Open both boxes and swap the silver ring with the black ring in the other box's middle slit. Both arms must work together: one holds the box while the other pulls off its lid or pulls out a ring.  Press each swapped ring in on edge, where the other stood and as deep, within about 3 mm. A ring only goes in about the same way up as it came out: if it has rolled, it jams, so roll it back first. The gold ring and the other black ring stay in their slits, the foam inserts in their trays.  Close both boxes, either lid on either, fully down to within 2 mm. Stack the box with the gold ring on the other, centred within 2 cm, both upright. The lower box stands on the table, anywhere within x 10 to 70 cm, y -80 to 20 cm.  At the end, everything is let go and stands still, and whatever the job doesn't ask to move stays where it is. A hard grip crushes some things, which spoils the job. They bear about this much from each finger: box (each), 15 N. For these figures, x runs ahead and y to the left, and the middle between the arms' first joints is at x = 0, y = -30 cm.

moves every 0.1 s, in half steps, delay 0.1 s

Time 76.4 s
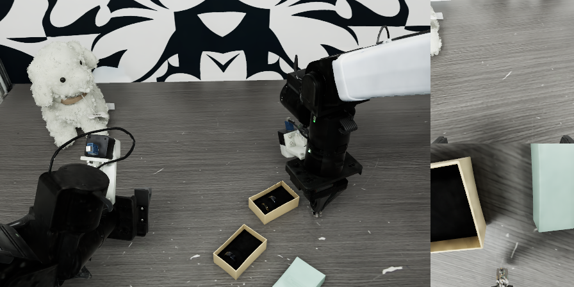C542 R541634361501600498592499538007 L461620363516542589598500482076

R502436494
R502442492
R500444492
R465450478504486502500
R432454464504472504500
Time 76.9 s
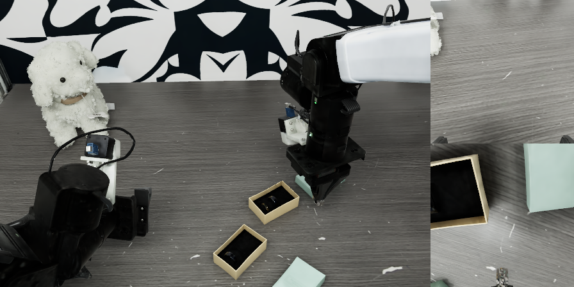C542 R540627361502600497592499538007 L461620363516542589598500482076

R391460446504456504500
R373464437504448504500
R373466439506448504500
R383474442504452502500
R420502458502466500500
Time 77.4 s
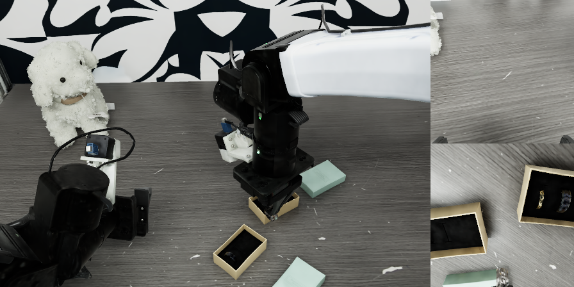C542 R517622350501600499577500564007 L461620363516542589598500482076

R450532473498478498500
R481540485498490498500
R494536496
R498520500
R496508502
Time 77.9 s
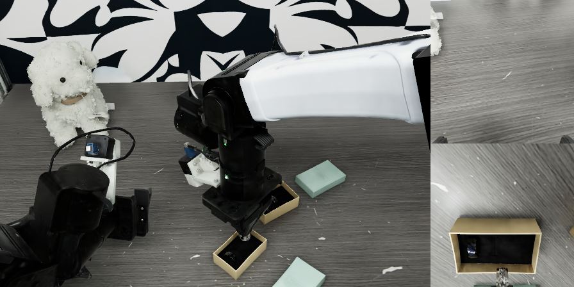C542 R508627345502600499569500573007 L461620363516542589598500482076

R496504500
R500504498
R500504498
R502504496
hold
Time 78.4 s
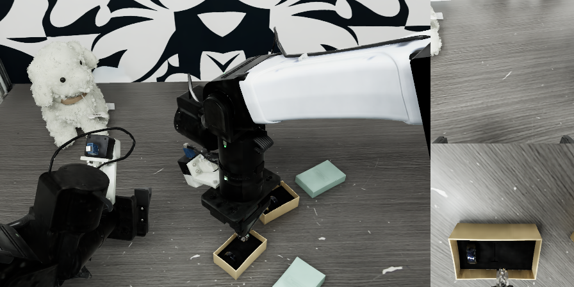C542 R508628345501600499569500573007 L461620363516542589598500482076

hold
hold
hold
hold
R498508498500502500500
